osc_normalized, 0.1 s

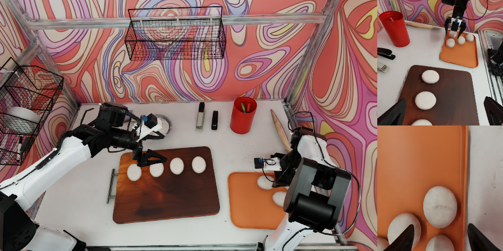R 291 -381 65, 0 26 -97, 100 -3 0, 71. L 297 29 247, 11 -86 -51, -97 -20 12, 98. Camera -100 -99 854, 63 5 -78, 4 -100 -4

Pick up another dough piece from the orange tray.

[-0.008, 0.001, 0.001, 0.001, 0.012, -0.003, -0.44, 0.000, 0.000, 0.000, 0.000, 0.000, 0.000, -1.00]
